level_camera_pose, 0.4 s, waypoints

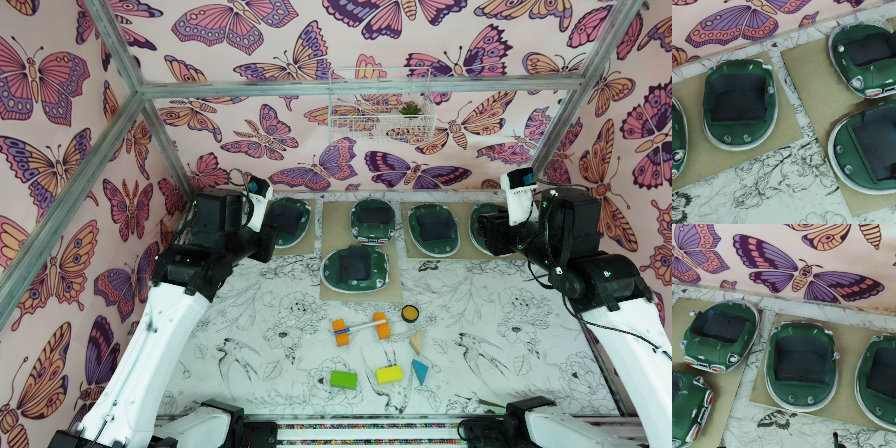R 297 527 444, -18 48 86, 98 0 20, 44. L -155 560 450, 23 60 76, 94 6 -33, 44. Camera 883, -1 77 63, 100 2 0
R574632361482548586598500520044 L461640362523560576594506467044

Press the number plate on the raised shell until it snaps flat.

R574632361482549586598500520044 L455631360517548586598500481044
